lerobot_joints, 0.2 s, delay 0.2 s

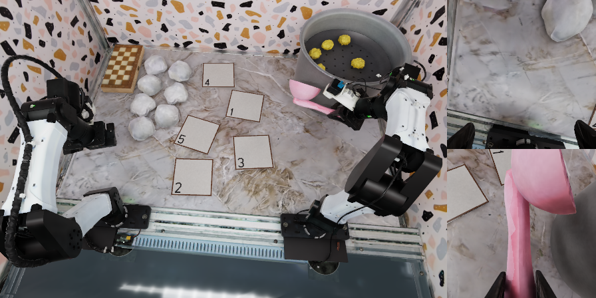R joints -27 85 71 -64 -37 -88, 307 -342 191, 41 47 -78, 87 -46 19, 28. L joints 13 57 55 -75 -1 -1, 173 347 170, 24 6 -97, 25 -97 0, 91. Camera -169 -36 844, 45 2 -89, 5 -100 0
{"right_j1.pos": -26.7, "right_j2.pos": 85.2, "right_j3.pos": 71.1, "right_j4.pos": -64.3, "right_j5.pos": -37.4, "right_j6.pos": -87.8, "right_grip.pos": 30, "left_j1.pos": 13.2, "left_j2.pos": 57.1, "left_j3.pos": 54.8, "left_j4.pos": -74.6, "left_j5.pos": -0.7, "left_j6.pos": -1.0, "left_grip.pos": 98}

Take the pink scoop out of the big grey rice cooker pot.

{"right_j1.pos": -30.7, "right_j2.pos": 93.6, "right_j3.pos": 67.2, "right_j4.pos": -60.6, "right_j5.pos": -42.3, "right_j6.pos": -102.7, "right_grip.pos": 19, "left_j1.pos": 13.2, "left_j2.pos": 57.1, "left_j3.pos": 54.8, "left_j4.pos": -74.6, "left_j5.pos": -0.7, "left_j6.pos": -1.0, "left_grip.pos": 100}
